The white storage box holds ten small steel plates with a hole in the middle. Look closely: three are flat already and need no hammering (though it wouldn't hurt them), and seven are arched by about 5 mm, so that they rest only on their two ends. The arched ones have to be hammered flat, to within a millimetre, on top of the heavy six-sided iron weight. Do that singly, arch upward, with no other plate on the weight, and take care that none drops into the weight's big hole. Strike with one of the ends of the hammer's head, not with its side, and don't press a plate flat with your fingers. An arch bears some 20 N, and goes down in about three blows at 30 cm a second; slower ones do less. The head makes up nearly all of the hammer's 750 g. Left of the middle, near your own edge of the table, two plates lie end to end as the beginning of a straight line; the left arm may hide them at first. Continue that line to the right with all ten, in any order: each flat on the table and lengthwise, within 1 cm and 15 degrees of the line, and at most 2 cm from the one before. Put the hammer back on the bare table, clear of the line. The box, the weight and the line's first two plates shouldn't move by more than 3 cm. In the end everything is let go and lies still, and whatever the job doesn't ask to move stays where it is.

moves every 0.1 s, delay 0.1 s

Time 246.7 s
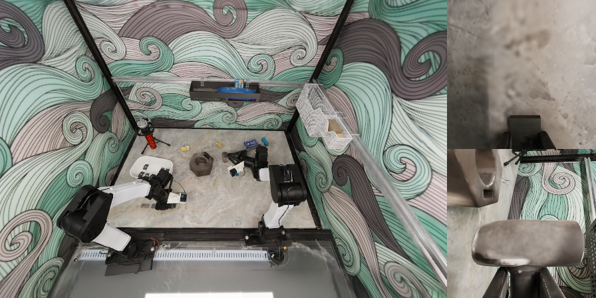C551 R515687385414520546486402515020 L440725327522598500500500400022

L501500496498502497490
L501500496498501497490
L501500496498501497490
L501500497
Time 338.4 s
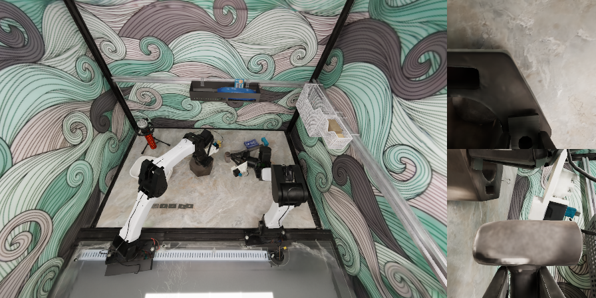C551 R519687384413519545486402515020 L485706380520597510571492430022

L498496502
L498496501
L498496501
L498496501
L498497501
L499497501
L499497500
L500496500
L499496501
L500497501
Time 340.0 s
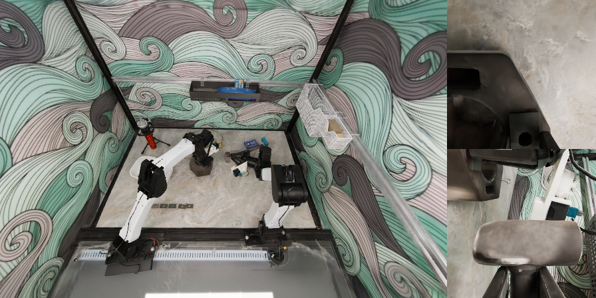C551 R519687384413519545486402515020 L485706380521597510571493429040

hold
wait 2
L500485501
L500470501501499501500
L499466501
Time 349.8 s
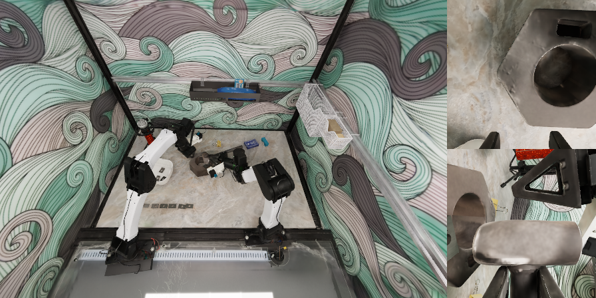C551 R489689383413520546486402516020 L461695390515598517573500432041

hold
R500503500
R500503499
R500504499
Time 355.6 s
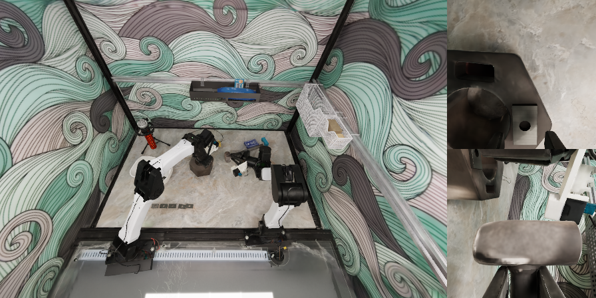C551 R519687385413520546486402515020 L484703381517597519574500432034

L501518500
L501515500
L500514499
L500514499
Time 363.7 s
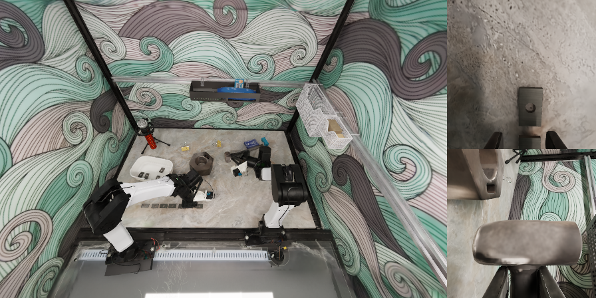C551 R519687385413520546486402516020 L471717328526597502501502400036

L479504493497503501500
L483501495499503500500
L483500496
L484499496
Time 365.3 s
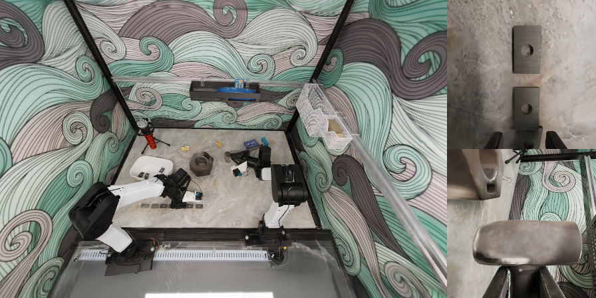C551 R519687385413520546486402516020 L460718327524597501500501400036

hold
hold
hold
hold
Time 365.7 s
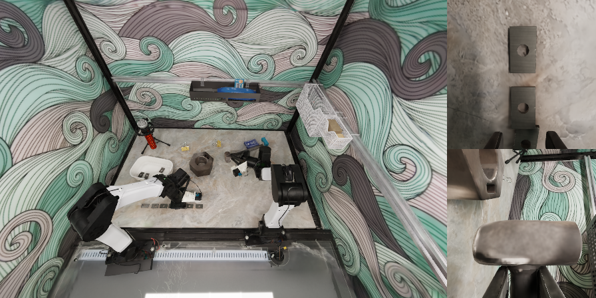C551 R519687385413520546486402516020 L460718326525597500499500400036

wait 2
L507507501
L513512501
L515514501
L512517501
L508517502
L505515503
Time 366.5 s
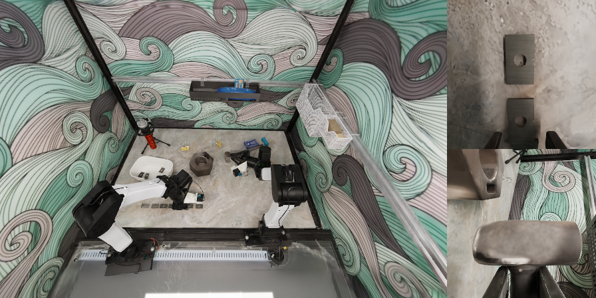C551 R519687385413520546486402516020 L462721326525597499498500400036

L504514501
L503510501499499501477
L503508501499499501477
L503507500499499501487
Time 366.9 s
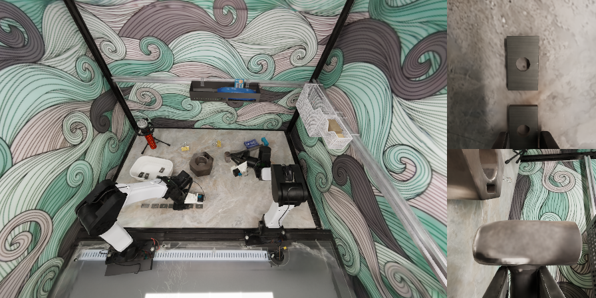C551 R519687385413520546486402516020 L462723326525597499498500400021

L503507500499499501492
L503507500499499502492
L502507500499499502492
L504501500
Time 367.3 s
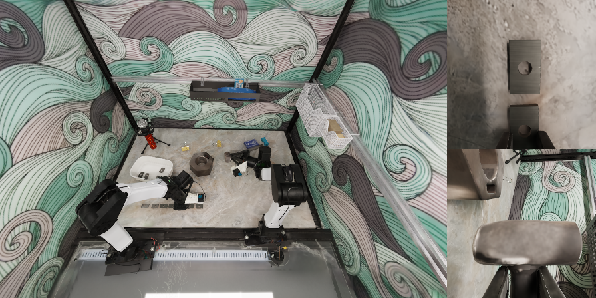C551 R519687385413520546486402516020 L464723327526596500499500400021

L505496500
L503497499
L501498500
L500500501
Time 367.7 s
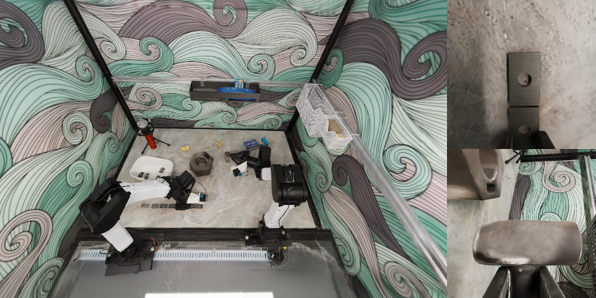C551 R519687385413520546486402516020 L465723327526597499499499400021

L499503501
L499503501
L499502501
L499502501
L499502501
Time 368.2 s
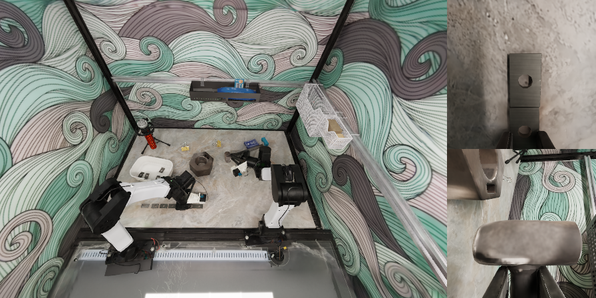C551 R519687385413520546486402516020 L465724327526597499499499400021

L499502501
L499502501
L498502501
L498502500
L497502500
L497502500
L496500500
L495497500
L495498500
L495499500
L495499500500500501514
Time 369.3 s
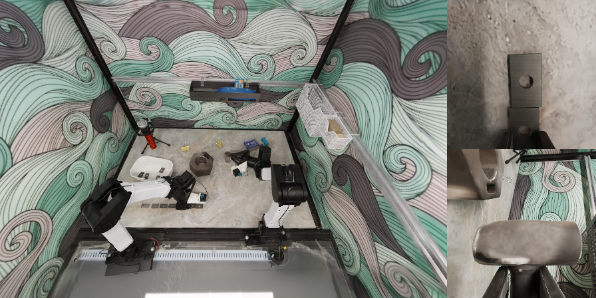C551 R519687385413520546486402516020 L466724327526597499499499400021

L495499500500500501514
L496499500500500501511
L498498500
L498497500
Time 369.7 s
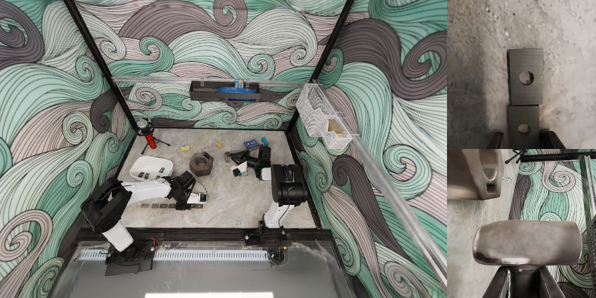C551 R519687385413520546486402516020 L465724327524597499500499400034

L499497500
L499477501500498499500
L498456502500496499500
L496444507499490499500
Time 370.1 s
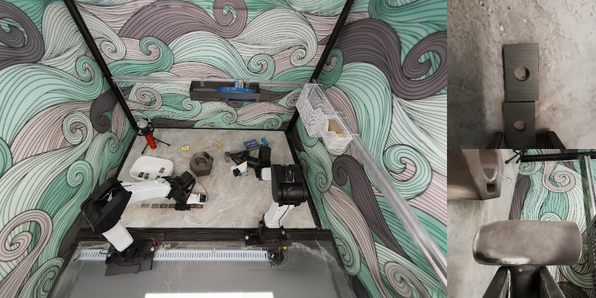C551 R519687385413520546486402516020 L464722326522598497500497400034

L494440512499484499500
L484453514496479500496
L475464513493477502500
L468476517493476502500
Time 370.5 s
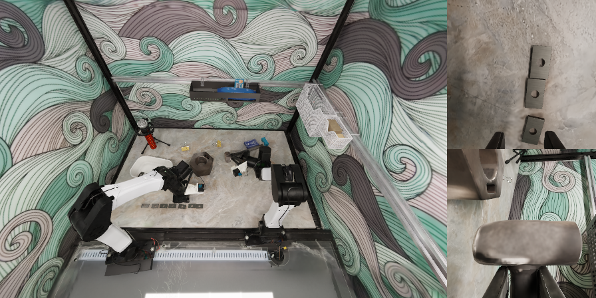C551 R519687385413520546486402516020 L461706332523597501516497401031

L467482521494477502500
L467488524495478501500
L469491526496480501500
L470495528496480500500
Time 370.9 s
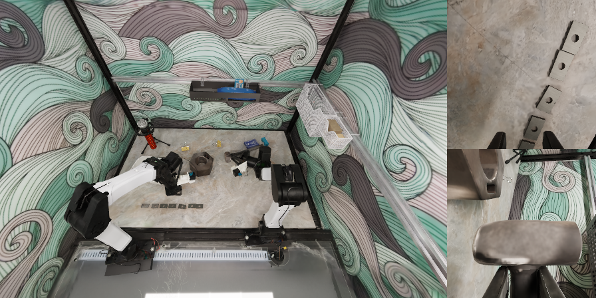C551 R519687385413520546486402516020 L450702339521598501539493408031

L470498528496481500500
L470498528496481500500
L470496529496481500500
L470496529496481500500
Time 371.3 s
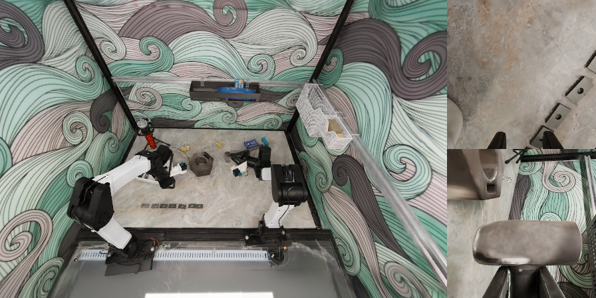C551 R519687385413520546486402516020 L439703348519598501557489419031

L470496529496480500500
L469497528496480501500
L469497528496480501500
L469500528496480501500
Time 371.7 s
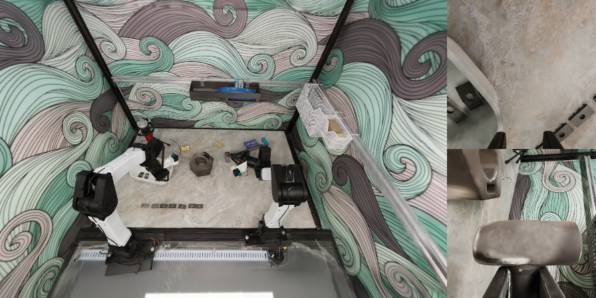C551 R519687385413520546486402516020 L429702358519598501572487432031

L468503527495479501500
L478503518496485501500
L486511511496485501500
L493517505497485501500
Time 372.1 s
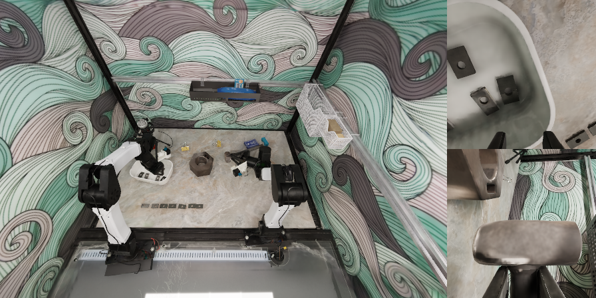C551 R519687385413520546486402516020 L421704365517598500583485447031

L494521505497484501500
L496523505498487501500
L497521505498490501500
L497518505500493501500
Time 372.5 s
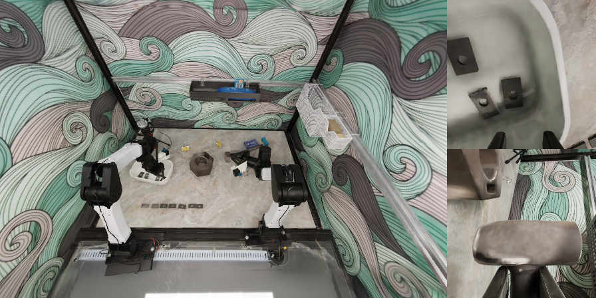C551 R519687385413520546486402516020 L420710365517599499589484457031

L498515504500494501500
L498514503500495500500
L498513503500496500500
L498513503500496500500
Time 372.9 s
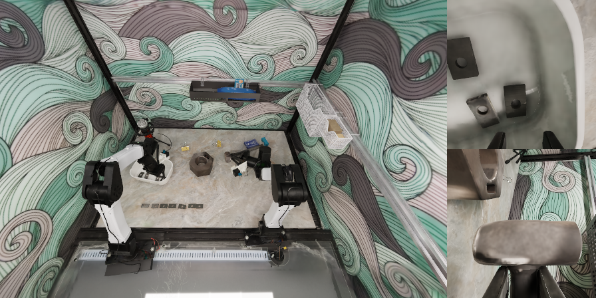C551 R519687385413520546486402516020 L420713365516599499590485460031

L498513502500496500500
L498510503500497500500
L498507502
L498505502
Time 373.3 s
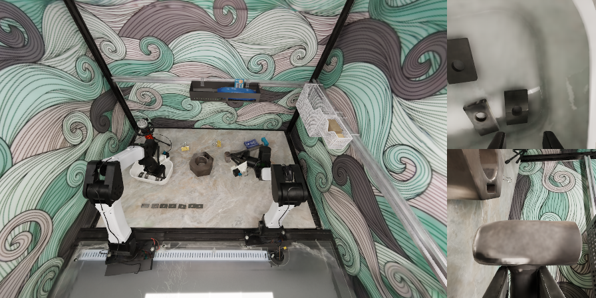C551 R519687385413520546486402516020 L420715365516599500591485461031

L498504502
L498504501
L498504501
L498504501
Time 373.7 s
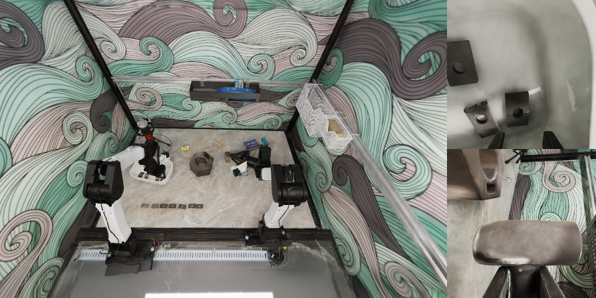C551 R519687385413520546486402516020 L420716366516599500591485462031

L498503500
L499502500
hold
hold
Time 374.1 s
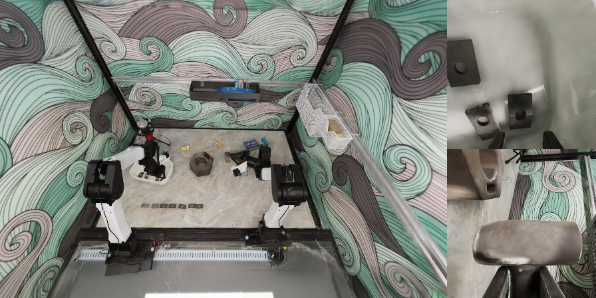C551 R519687385413520546486402516020 L420717366516599500592485463031

hold
L500505500
L501510501
L501513501
L501512502500501500500
L501508503
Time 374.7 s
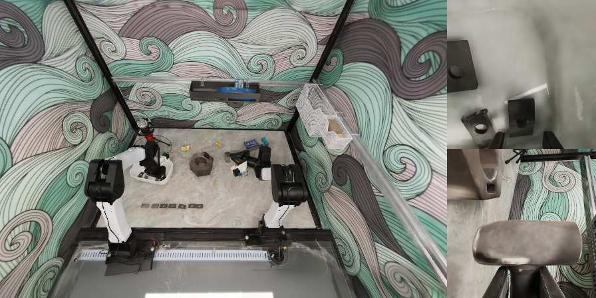C551 R519687385413520546486402516020 L420720366516599499592484463031

L501507503
L501507502
L501509501
L501507501
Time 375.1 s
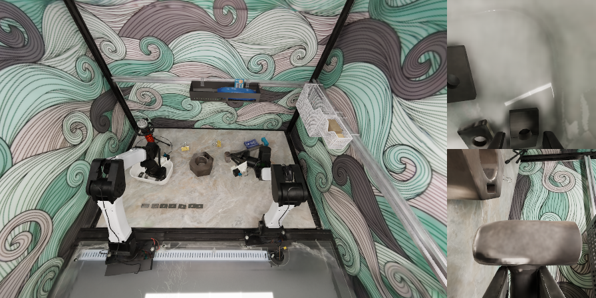C551 R519687385413520546486402516020 L420723366516599499592484463031

L501504501
hold
hold
hold
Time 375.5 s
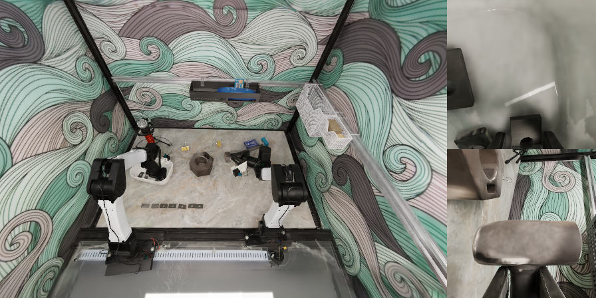C551 R519687385413520546486402516020 L420724366517599499592484463031

hold
hold
L501499500500501501482
L501499500500501501482
L500499500500501500490
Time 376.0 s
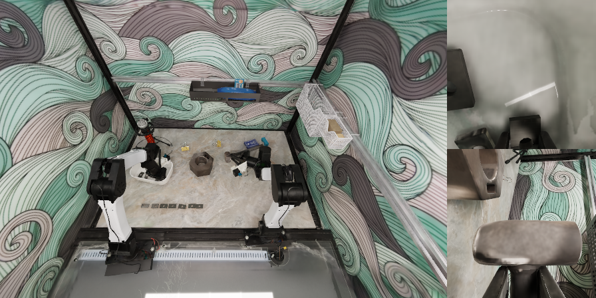C551 R519687385413520546486402516020 L420724366516599500592485463022

L499499500500500500491
L500499500500500500491
L501499500500501500491
L500478500
L500458500
L500438501502502500490
L501424503505504499490
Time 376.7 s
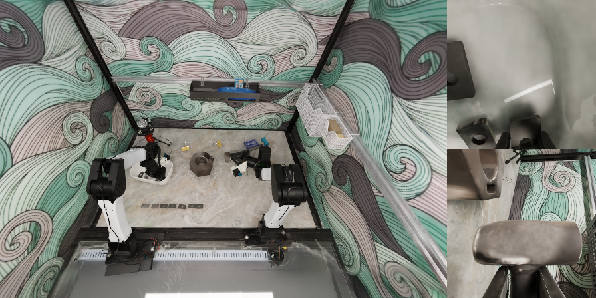C551 R519687385413520546486402516020 L419718366516599497592484463022

L509427501506506498490
L517437499506508497490
L530461498504508497490
L541477500503509496490
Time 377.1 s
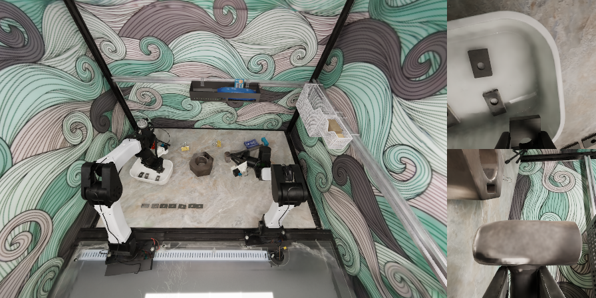C551 R519687385413520546486402516020 L422701369516599503589487457022

L547484504504508496490
L548486509505506495490
L547490512505504495490
L547495513505504495490
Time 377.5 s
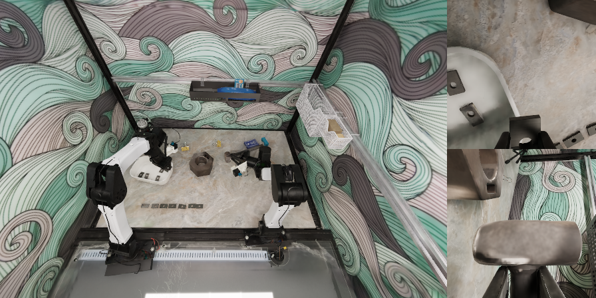C551 R519687385413520546486402516020 L436698370517598504584487447022

L547496514505504495490
L548495516506504494490
L548493517506503494490
L549493517506503494490
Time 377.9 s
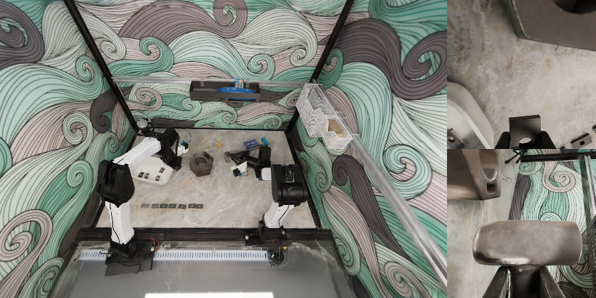C551 R519687385413520546486402516020 L449699372519598505580488441022

L549493516506503494490
L549494515506504494490
L549494515506504494490
L549494515506504494490
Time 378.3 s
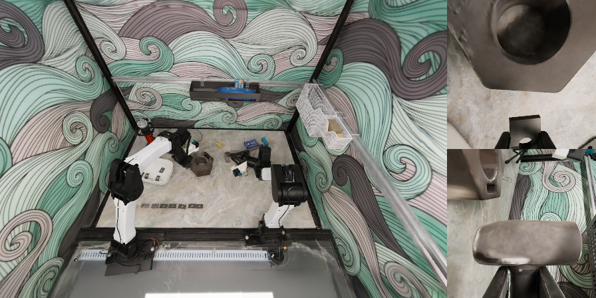C551 R519687385413520546486402516020 L463699375522597508576489436022

L549493515505504494490
L547493514505503494490
L534494510504502495490
L528498506501501497490
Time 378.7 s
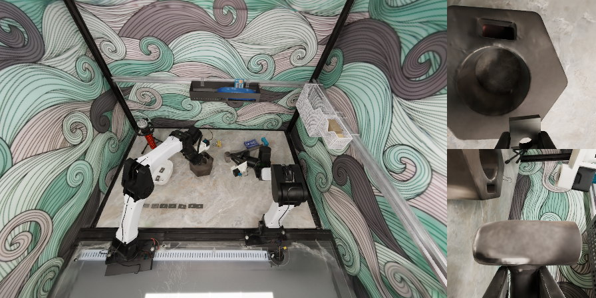C551 R519687385413520546486402516020 L476699379525596512572489431022

L524501506500501498490
L524502508
L519503503500501498490
L513503500499501499490
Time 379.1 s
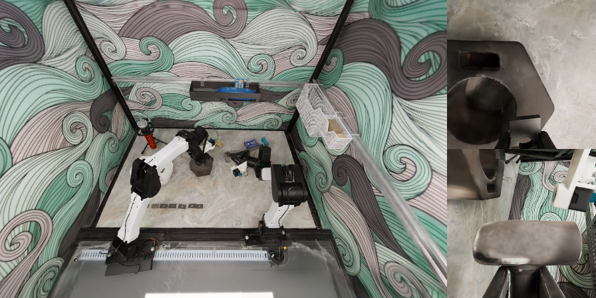C551 R519687385413520546486402516020 L482701381525596511570489430022

L509502501499500499490
L507501502
L506502501499499499490
L506503501498499500490
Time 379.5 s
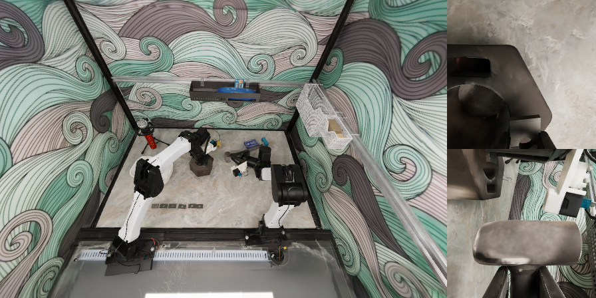C551 R519687385413520546486402516020 L483703380524597509570489430022

L506506501
L506507501498499500490
L505503500
L506500501
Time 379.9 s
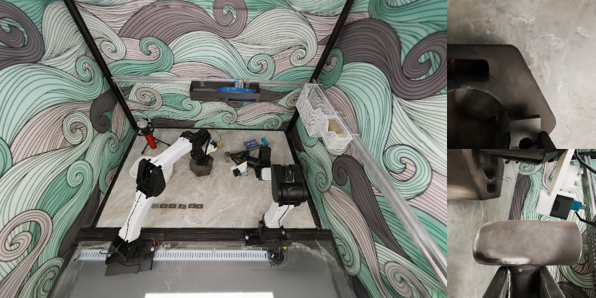C551 R519687385413520546486402516020 L483706380523597506571488430022

L506497501
L506496502
L506496502
L506496502
L506496501
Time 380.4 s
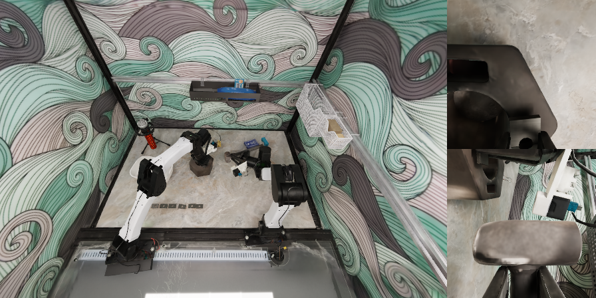C551 R519687385413520546486402516020 L483706381523597507571488430022

L505498500
L503499500
hold
hold
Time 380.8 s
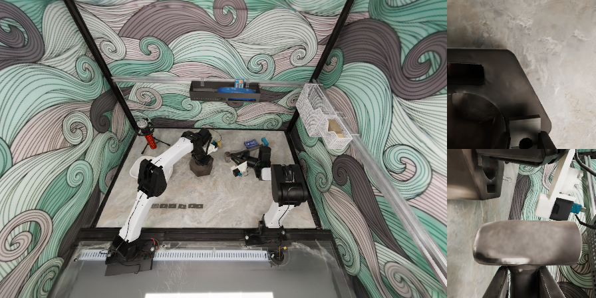C551 R519687385413520546486402516020 L484705381524597507571488431022

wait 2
L500502500
L500504500
L500504500500501500520
L500504500500501500520
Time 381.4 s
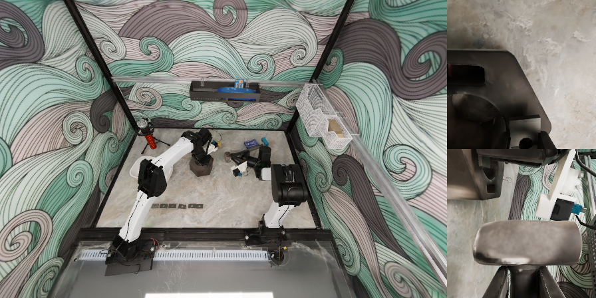C551 R519687385413520546486402516020 L484705381524597507571488431026

L500504500499501500515
L499504499
L499504499
L499502499
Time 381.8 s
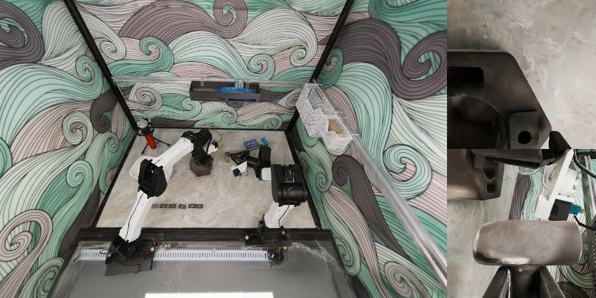C551 R519687385413520546486402516020 L484705381524597507571487431041

L499487500501500501500
L498472500
L498464501
R488500499 L486469502502500503500
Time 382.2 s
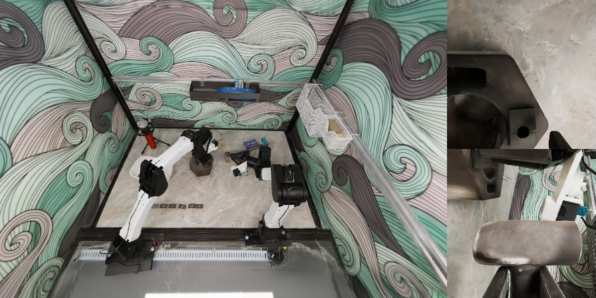C551 R519687385413520546486402516020 L486699383526596510571488430041

R475501499 L473482501501499506500
R466501499 L461498503500499508500
R461502499 L454498509502499508500
R464502502500503501490 L451491516506499506500
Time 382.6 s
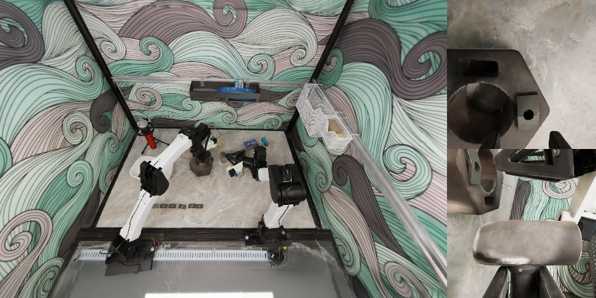C551 R509688383412520542485402516020 L479701382520598505572489431041

R467502505500505501490 L455479522510500503500
R468500507501506502490 L459476522512501502500
R467496509503506502490 L461478522512501503500
R466492510504506502490 L472481515510501503500
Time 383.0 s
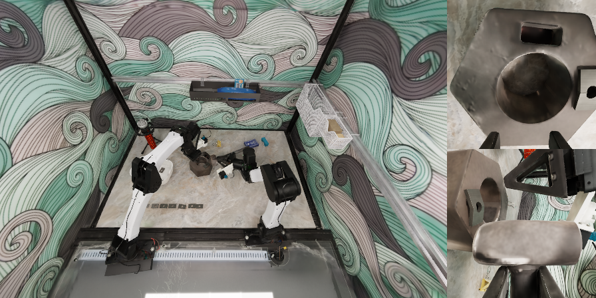C551 R497692381412523541484403521020 L465701387517598509573493432041

R465488513506506502490 L484482511508501502500
R477480516508506503490 L493481506507502501500
R488474518509506503490 L495481504506501501500
R498472518509506503490 L495481503506501501500
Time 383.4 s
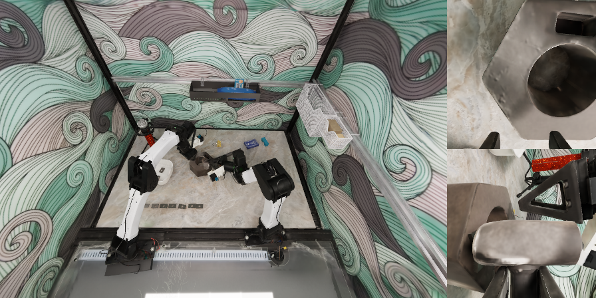C551 R488694379412526539482404523020 L462701389516598511573496432041

R501471518509506502490 L495481503505501501500
R500487515508505506490 L496482502505500500500
R500502513508504511490 L498487501503500500500
R500515512508504514490 L499493500
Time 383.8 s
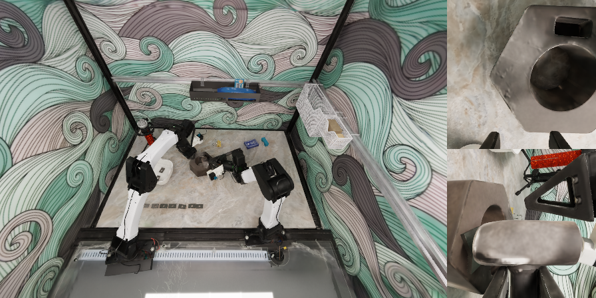C551 R487695381412524542484404522020 L461696390516598515572499431041

R501526508506504516490
R504505505505504508490 L500503500
R508490504500505498490 L500503500
R509478504497506491490 L500503500
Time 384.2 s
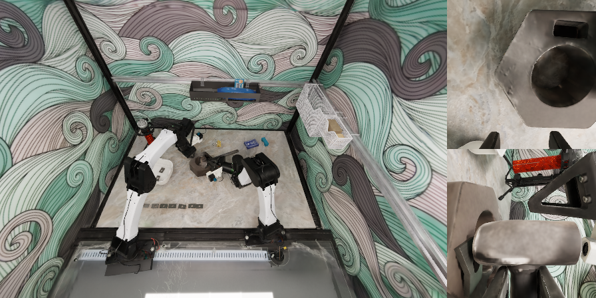C551 R485697382409510540495401514020 L461695390516597516572500431041

R509466504498507488490 L500503500
R508483506502506495490 L501503500
R506506508503506502490 L501504500
R504530510503505508490 L500504500
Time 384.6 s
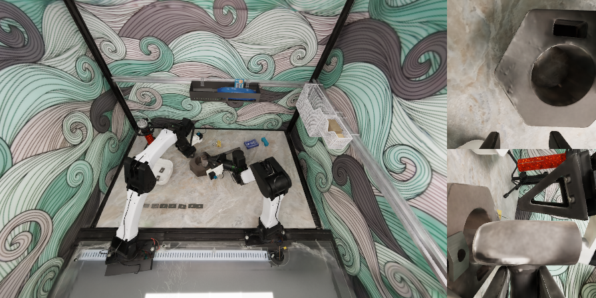C551 R486692381411518541489402518020 L461695390516597516572500431041

R504541509502505511490 L500504501
R505507506504505507490 L500504500
R508491505499507497490 L501504500
R510479505496508489490 L501504500
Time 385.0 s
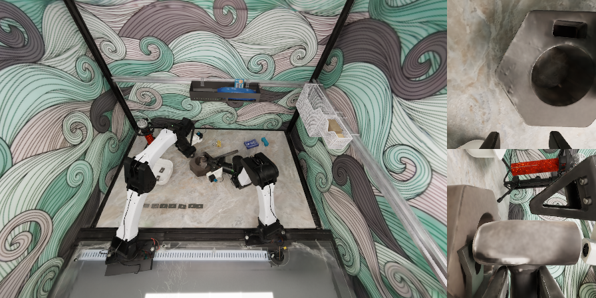C551 R485697382409509539497401514020 L461695390516597516572500431041

R510466506498508486490 L500504500
R507483506501506494490 L500504500
R505508508503505502490 L500502499
R503533510502505508490
